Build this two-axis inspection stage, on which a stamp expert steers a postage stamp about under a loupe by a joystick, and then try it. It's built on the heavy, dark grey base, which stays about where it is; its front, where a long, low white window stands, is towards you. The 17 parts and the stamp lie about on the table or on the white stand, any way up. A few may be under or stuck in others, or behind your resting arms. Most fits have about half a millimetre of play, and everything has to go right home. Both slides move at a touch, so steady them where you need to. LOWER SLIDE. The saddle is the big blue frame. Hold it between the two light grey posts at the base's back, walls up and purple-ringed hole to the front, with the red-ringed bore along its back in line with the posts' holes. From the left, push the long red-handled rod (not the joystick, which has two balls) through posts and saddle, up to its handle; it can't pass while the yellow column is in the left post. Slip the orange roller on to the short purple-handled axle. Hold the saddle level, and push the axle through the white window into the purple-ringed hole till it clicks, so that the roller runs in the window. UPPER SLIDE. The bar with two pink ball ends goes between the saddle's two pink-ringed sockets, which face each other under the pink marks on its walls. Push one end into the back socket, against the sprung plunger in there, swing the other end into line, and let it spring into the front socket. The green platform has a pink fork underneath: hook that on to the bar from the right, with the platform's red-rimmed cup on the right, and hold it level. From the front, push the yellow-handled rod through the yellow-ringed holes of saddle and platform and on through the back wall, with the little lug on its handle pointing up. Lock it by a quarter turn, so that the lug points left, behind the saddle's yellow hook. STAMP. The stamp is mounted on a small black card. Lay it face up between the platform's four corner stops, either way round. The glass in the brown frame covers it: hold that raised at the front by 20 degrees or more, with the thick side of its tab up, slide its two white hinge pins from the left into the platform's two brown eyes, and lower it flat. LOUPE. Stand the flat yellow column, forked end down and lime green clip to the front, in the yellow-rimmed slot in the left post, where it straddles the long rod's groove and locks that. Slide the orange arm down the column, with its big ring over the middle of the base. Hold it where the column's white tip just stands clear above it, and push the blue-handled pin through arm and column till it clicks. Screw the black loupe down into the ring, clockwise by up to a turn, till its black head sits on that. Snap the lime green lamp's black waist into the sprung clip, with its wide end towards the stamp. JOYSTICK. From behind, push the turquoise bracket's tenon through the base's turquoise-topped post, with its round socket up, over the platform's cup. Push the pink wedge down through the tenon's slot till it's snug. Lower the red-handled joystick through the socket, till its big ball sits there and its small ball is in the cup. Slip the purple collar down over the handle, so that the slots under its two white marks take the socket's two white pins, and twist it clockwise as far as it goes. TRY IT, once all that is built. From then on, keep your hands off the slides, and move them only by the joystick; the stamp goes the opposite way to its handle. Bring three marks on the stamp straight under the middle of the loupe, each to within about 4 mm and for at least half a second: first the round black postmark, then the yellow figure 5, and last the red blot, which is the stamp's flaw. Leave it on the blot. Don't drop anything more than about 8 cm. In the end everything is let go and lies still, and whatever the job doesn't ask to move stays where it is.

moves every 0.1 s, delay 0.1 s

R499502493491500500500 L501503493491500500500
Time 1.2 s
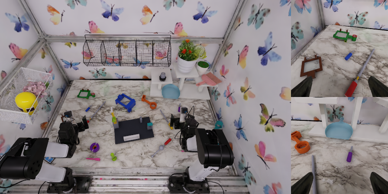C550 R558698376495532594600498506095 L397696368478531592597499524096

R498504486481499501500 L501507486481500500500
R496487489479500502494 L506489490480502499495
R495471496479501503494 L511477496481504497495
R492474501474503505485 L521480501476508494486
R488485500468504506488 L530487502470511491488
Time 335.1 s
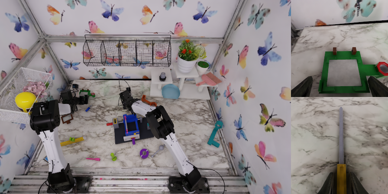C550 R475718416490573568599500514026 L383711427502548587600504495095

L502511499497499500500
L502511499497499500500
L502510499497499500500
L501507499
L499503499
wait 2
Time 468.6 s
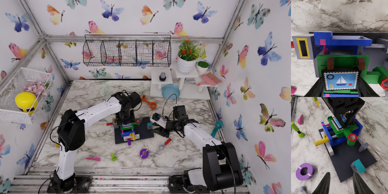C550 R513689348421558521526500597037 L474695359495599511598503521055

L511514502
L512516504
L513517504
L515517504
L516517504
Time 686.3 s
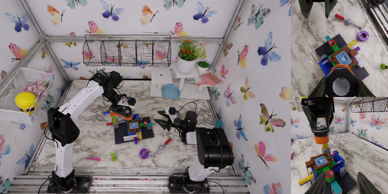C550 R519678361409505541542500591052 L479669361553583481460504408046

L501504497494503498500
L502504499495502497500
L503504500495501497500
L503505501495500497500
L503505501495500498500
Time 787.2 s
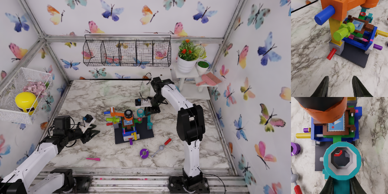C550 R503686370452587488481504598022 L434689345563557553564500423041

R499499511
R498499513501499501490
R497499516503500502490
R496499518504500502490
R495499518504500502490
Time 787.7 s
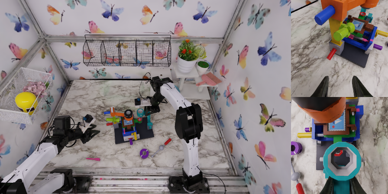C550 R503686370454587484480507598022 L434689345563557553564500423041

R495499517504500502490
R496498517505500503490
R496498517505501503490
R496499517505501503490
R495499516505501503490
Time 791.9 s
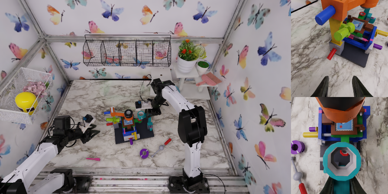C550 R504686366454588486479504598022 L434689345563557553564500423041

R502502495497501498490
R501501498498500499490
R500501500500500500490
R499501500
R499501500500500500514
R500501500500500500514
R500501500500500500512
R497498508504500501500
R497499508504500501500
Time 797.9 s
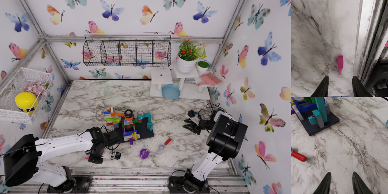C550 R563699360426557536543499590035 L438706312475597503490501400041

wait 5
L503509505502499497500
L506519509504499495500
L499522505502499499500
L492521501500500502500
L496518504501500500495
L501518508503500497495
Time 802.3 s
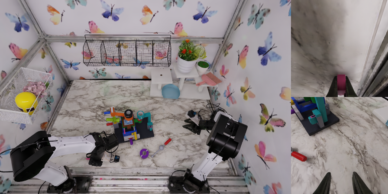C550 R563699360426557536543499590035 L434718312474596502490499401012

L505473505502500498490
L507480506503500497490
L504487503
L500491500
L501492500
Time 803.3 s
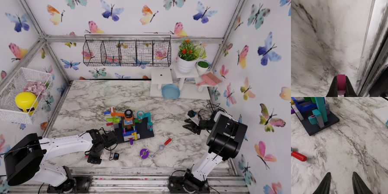C550 R563699360426557536543499590035 L434712313474597504490501400012

hold
hold
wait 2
L498485506504494505490
L495470511508488510490
L504450522514484510490
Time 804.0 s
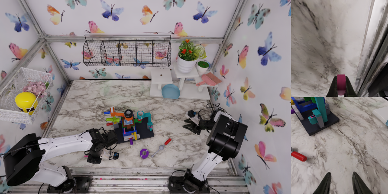C550 R563699360426557536543499590035 L435709314473596505493503400012

L509441526518482510490
L515437529521480507490
L517438531523479506490
L522442534526477502490
L527445538529476499490
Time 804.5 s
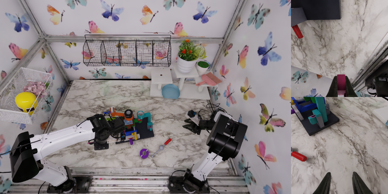C550 R563699360426557536543499590035 L445683327471593524515529405012

L536451542532474494490
L544454545534473489490
L551461546536472485490
L555466545536473481490
L554471541536473479490
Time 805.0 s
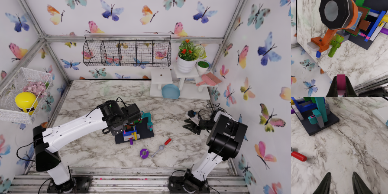C550 R563699360426557536543499590035 L465662343474583550548556432012

L553473538535474478490
L551475534534475476490
L549476530533476475490
L545479525533477473490
L543480522533478471490
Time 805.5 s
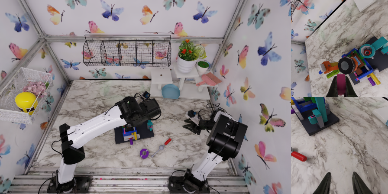C550 R563699360426557536543499590035 L486651355481566572580553473012

L547487520534478466490
L553492520535478460490
L557514516535479459490
L557532512534480460490
L545556505530483469490
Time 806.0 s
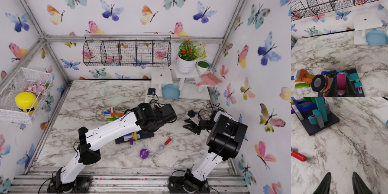C550 R563699360426557536543499590035 L504650359484545588598518508012

L534573501526486476490
L518575498518491486490
L510568497513495491490
L502549501508497497490
L496537505505498502490
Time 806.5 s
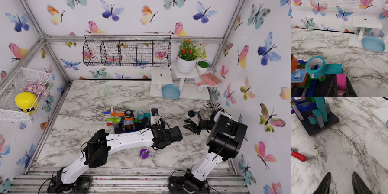C550 R563699360426557536543499590035 L512677358481532593598499521012

L498522505505499503490
L498516504504499503490
L501508503505499502490
L500506503505499502490
L500506503504499503490
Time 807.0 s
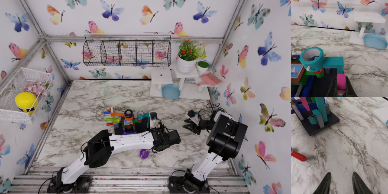C550 R563699360426557536543499590035 L511683357481531593598498521012

L500507503504499503490
L499508502503499504490
L499508501502500503490
L499506500
hold
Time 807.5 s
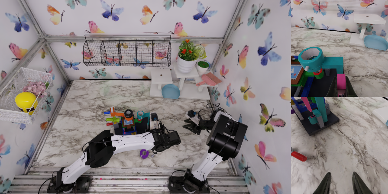C550 R563699360426557535543499590035 L511684358479527594598500521012

L501498500
L501498500
L500498500
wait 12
L500502500
L501505500
L501507500
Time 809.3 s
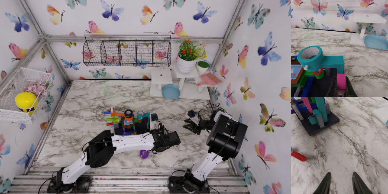C550 R563699360426557535543499590035 L511685358479527594598500521012

L501509500501501500490
L501509500
L500506500
L502498501
L502497501
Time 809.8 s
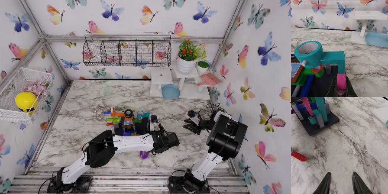C550 R563699360426557535543499590035 L511688358480527594598502521012

L501497500
L500498500
L500498500
L500498501
L500498500
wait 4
L500500501
hold
L500501502
L500503501
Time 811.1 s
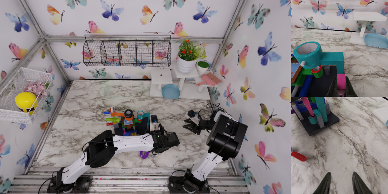C550 R563699360426557535543499590035 L511688358480526594598500521012

L500504501
L499505501
L499508501
L498511501
L498511501
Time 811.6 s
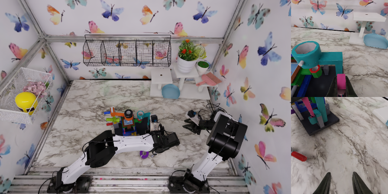C550 R563699360426557535543499590035 L512688358481526595598499520012

L498512501
L499514501
L499515501
L499518500
L499521500498501502490
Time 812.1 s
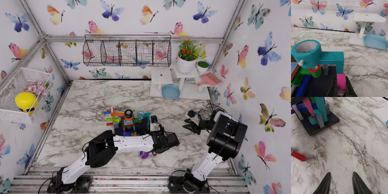C550 R563699360426557535543499590035 L512688358481525595598498520012

L499521500498501502490
L500500500500500500490
L500500500500500500490
hold
hold
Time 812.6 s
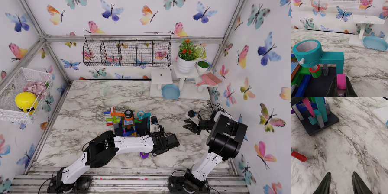C550 R563699360426557535543499590035 L512688358481522596598497520012

L500502501
L500504500
L500506500
L500507500
L500509500
L500510500
L500512500
L500513500
L500515500
L500517500
L500517501
L500518501
L500518501
L500518501
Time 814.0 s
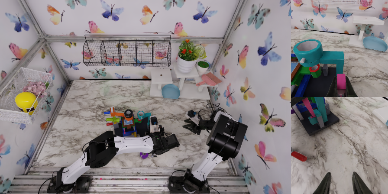C550 R563699360426557535543499590035 L512688358481521596598497521012

L500519501
L500520501
L500520500
L500519500497500501490
L500519501497500501490
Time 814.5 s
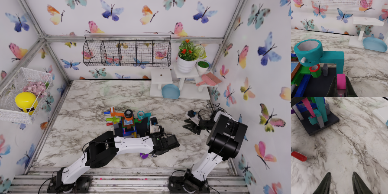C550 R563699360426557535543499590035 L512688358480520596598496521012

L500520501497500501490
L500520501497500501490
L500520501497501501490
L501520501496501501490
L501520501495501501490
L500520502494501501490
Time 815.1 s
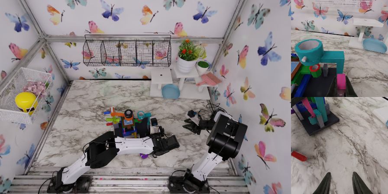C550 R563699360426557535543499590035 L512689357480518596598496521012

L501520502494501501490
L500520502494501501490
L500520502494501501490
L500520502494501501490
L500521503494501501490
L500519503495501502490
L500519503495501502490
L500519504495501502490
L500519504495501501490
L500519504495501501490
L500518503495500501490
L500518503495500501490
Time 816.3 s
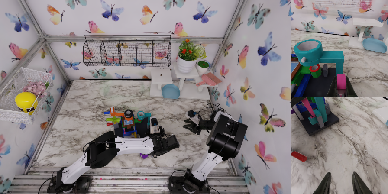C550 R563699360426557535543499590035 L512689357480518596598496521012

L500518503495500501490
L500518502495501500490
L500517502495501500490
L499517502495501500490
L499517502495501500490
L498517502495501500490
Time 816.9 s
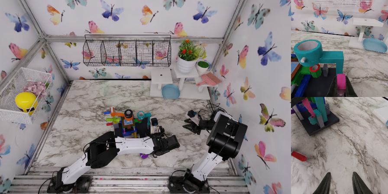C550 R563699360426557535543499590035 L512689357480517596598497521012

L498516502495501500490
L497516503495501500490
L497515504494501501490
L497514504494501501490
L497514505493501501490
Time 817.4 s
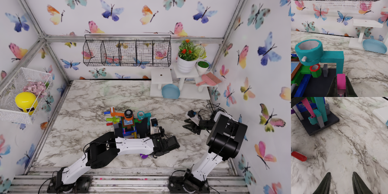C550 R563699360426557535543499590035 L512689357480516597598496521012

L498514506493501501490
L498513506493501501490
L498513506493501500490
L499512506494501500490
L499512506494501500490
L499512506494501500490
L499512506494501500490
L499512505494501500490
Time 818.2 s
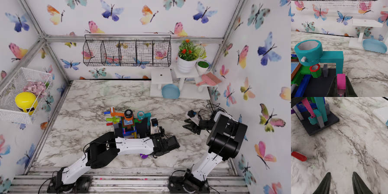C550 R563699360426557535543499590035 L512689357480516597598497521012

L499512505494501500490
L499512505494501499490
L498512504494501499490
L498511504494501499490
L497511504494501499490
L497511504494501500490
L496511504494501500490
L496510505494501500490
L496510505494501500490
L496509506494501500490
L496509506494500500490
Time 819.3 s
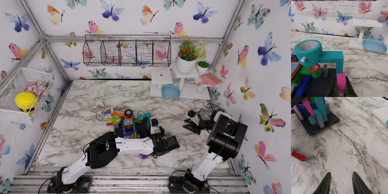C550 R563699360426557535543499590035 L512689357480516597598497521012

L496508507494500500490
L496508507494500499490
L497507507494500499490
L497507507494500499490
L498507507494500499490
L498507507494500499490
L498507507494500499490
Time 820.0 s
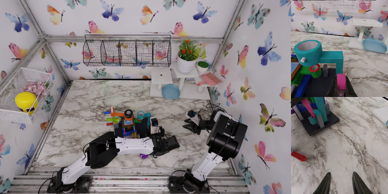C550 R563699360426557535543499590035 L512689357480517597598497521012

L498507506495500499490
L498507505495500499490
L498507505495500499490
L498507505495500499490
L498506504496500499490
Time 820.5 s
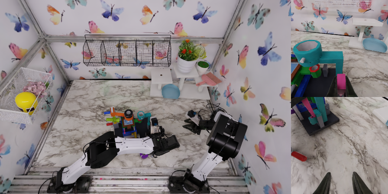C550 R563699360426557535543499590035 L512689358480517596598497521012

L498507504496500499490
L497507504496500499490
L497507504496500499490
L496507504495500500490
L496507504495500500490
L496507505495500500490
L496506505496500499490
L496506506496500500490
L496506506495500500490
L496506506495500500490
L497506506495500500490
L497506506495500500490
L497506506495500500490
L498506506495500500490
L498505506496500500490
L499505505496500499490
L498506505496500500490
L498506504496500500490
L498505504496500500490
L498505504496500500490
L497505504496500499490
L497505503496500499490
L497505504496500500490
L496505504496500500490
L496505504496500500490
L496505504496500500490
L496505505496500500490
L496505505496500500490
L496505505496500500490
L496505506496501500490
L497505506496500500490
L497504506495500500490
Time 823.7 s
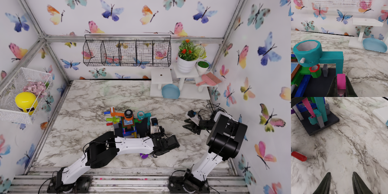C550 R563699360426557535543499590035 L512689358480518596598497521012

L497504505495500500490
L498503505496500500490
L498504505496500499490
L499503504496500499490
L499503504496500500490
L498503503496500500490
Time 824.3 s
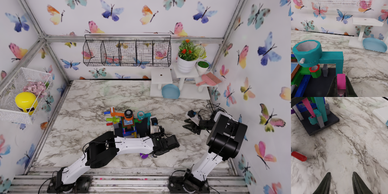C550 R563699360426557535543499590035 L512688358480518596598497520012

L499504503496500499490
L498504502497500499490
L498504502497500500490
L498504502497500500490
L498504502497500500490
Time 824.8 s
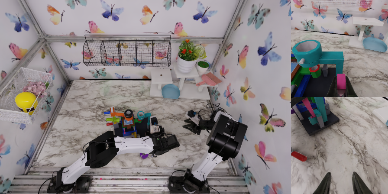C550 R563699360426557535543499590035 L512688358480519596598497521012

L497504502497500500490
L497504503496500500490
L497504503496501500490
L497504503496501500490
L497504504496501501490
L497503504496500501490
L498503504496500501490
L498502504496500500490
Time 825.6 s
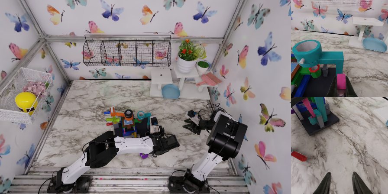C550 R563699360426557535543499590035 L512688358481519596598497520012

L499503504496500500490
L500503503497500500490
L500503503
L500503502
L500504502
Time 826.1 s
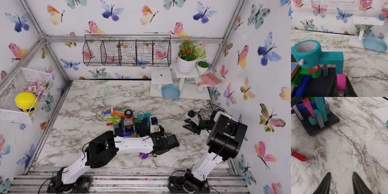C550 R563699360426557535543499590035 L512688358481520596598497520012

L500504501
L500504501
L500505500
L500505500
L500505500
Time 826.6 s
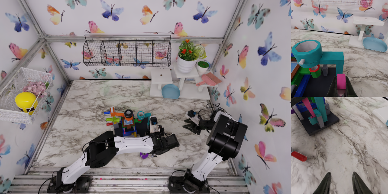C550 R563699360426557535543499590035 L512688358480520596598496521012

L499506500
L499506500
L499506501
L499506501
L499506501
L499507502
L499507502497501502490
L500507502497501501490
L500507502
L500506502
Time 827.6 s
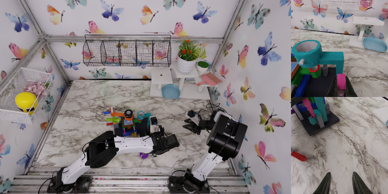C550 R563699360426557535543499590035 L512688358480520596598496521012

L500506502
L500506501
L500506501
L501506500
L501506500
L501506500
L501506499
L500506499
L500506499
L499506499
L499505499
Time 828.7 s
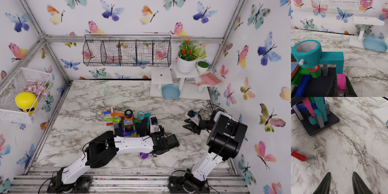C550 R563699360426557535543499590035 L512688358480520596598496521012

L499505499
L499505500
L498505500
L499505500
L498504500
L499504500
L499504501
L499504501
L500504501
L500504500
L500504500
L501504500
L501504499
L501504499
L501504499
L500500500500500500490
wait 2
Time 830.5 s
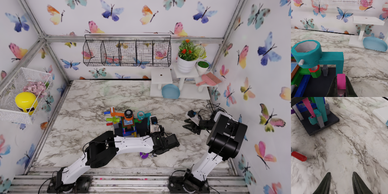C550 R563699360426557535543499590035 L512688358480521596598497521012

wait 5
L496497499498500505490
L492494498497500511490
L494494497493501521490
L495495496491502530490
L503494498493502525490
L506493498496502517490
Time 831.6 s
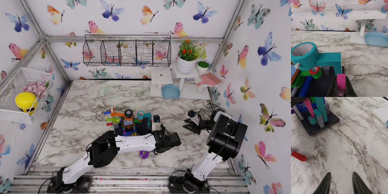C550 R563699360426557535543499590035 L513688359478525594598509520012

L503493497498502511490
L501493496499502507490
L499493496500501505490
L499493496500501505490
L499493496501501505490
